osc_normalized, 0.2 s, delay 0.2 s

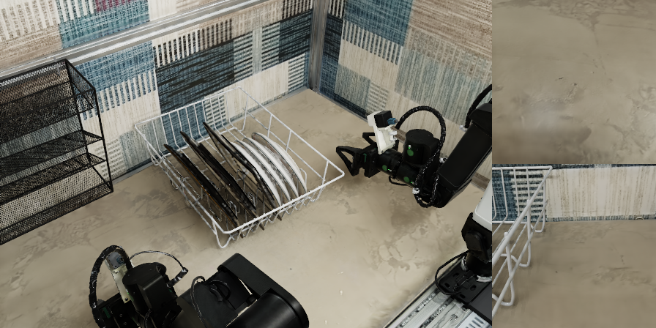R 368 -306 132, 99 -1 -12, -2 -100 -4, 92. L 397 318 79, 89 -2 -46, 0 -100 5, 92. Camera -191 520 910, 57 -49 -66, -65 -76 1

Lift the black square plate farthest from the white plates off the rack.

[0.000, 0.000, 0.000, 0.000, 0.000, 0.000, -1.00, -0.034, -0.141, 0.233, -0.159, 0.114, -0.072, 0.22]
